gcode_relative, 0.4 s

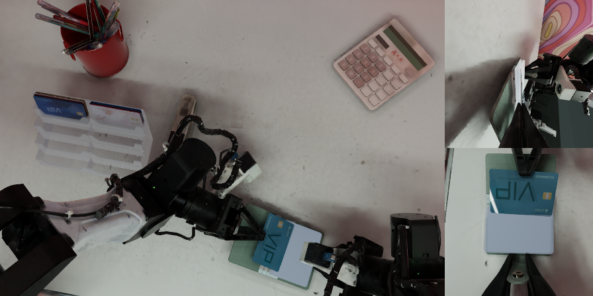R 179 -164 17, 7 62 -78, 99 -14 -3, 21. L 205 -45 51, -21 -89 -40, -4 -40 91, 0. Camera 158 -5 817, 23 6 -97, 18 -98 -1

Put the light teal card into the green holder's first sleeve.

T1 G91 G1 X0.0 Y0.0 Z0.0 A0.0 B0.1 C-0.1 S0.0
T2 G91 G1 X0.2 Y-0.7 Z6.0 A0.0 B0.0 C0.0 S0.0
